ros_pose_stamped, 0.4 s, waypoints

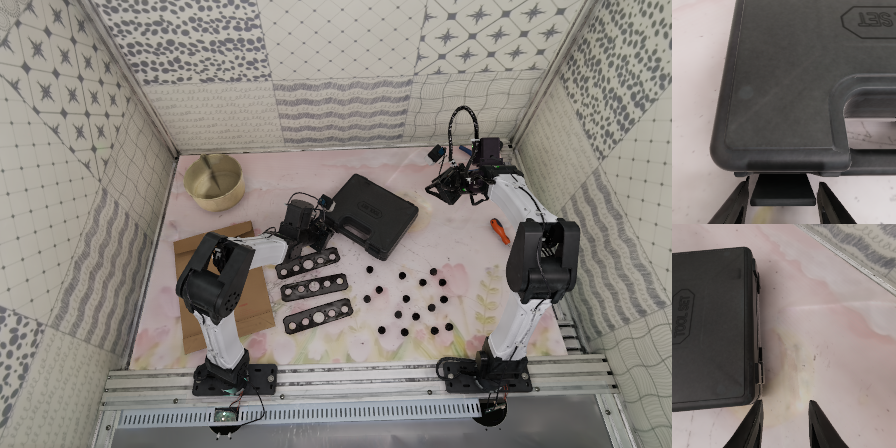R 476 -218 134, 45 53 -72, 74 -67 -2, 32. L 401 89 36, 57 -44 -69, -60 -80 0, 47. Camera -139 38 977, 51 2 -86, -1 -100 -2
right_pose: {position: {x: 0.4760, y: -0.2181, z: 0.1339}, orientation: {x: -0.848, y: -0.375, z: -0.339, w: 0.160}}
right_gripper: {position: 0.0320}
left_pose: {position: {x: 0.4011, y: 0.0889, z: 0.0355}, orientation: {x: 0.872, y: -0.291, z: 0.372, w: 0.127}}
left_gripper: {position: 0.0473}

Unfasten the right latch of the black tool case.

right_pose: {position: {x: 0.4757, y: -0.2181, z: 0.1338}, orientation: {x: -0.848, y: -0.375, z: -0.339, w: 0.160}}
right_gripper: {position: 0.0322}
left_pose: {position: {x: 0.3892, y: 0.0963, z: 0.0369}, orientation: {x: 0.884, y: -0.287, z: 0.349, w: 0.119}}
left_gripper: {position: 0.0477}
